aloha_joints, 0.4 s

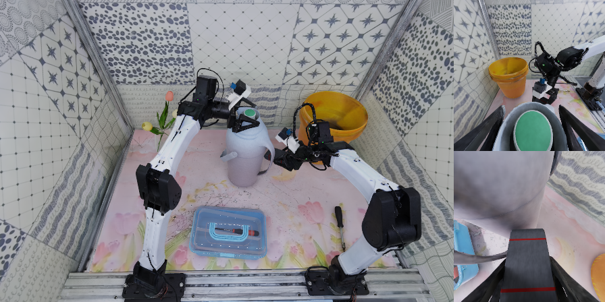R joints 8 94 75 -34 -32 -33, 407 -151 186, 41 61 -68, 81 -59 -4, 53. L joints -23 126 137 -38 64 26, 446 -32 369, 1 -98 -20, -100 -1 -1, 79. Camera -133 69 885, 63 -1 -77, -1 -100 0
[-0.395, 2.197, 2.394, -0.656, 1.120, 0.454, 0.91, 0.133, 1.640, 1.313, -0.586, -0.558, -0.572, 0.61]

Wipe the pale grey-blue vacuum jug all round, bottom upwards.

[-0.397, 2.217, 2.421, -0.693, 1.129, 0.473, 0.73, 0.162, 1.706, 1.752, -1.075, -0.475, -0.606, 0.47]
